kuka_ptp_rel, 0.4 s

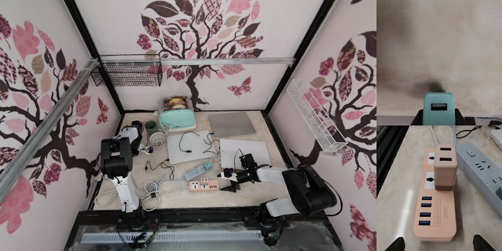R joints 14 84 22 -10 -57 -69, 167 -115 42, -5 86 -51, 100 6 0, 71. L joints 7 115 78 -51 -23 94, 358 412 37, -2 40 -91, -100 -5 0, 26. Camera -123 63 877, 64 -1 -77, -2 -100 -1

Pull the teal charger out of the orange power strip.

R: GRIP(72.2)
L: PTP_REL {A1 -0.12, A2 0.37, A3 0.34, A4 -0.32, A5 -0.28, A6 -0.38}
L: GRIP(49.5)
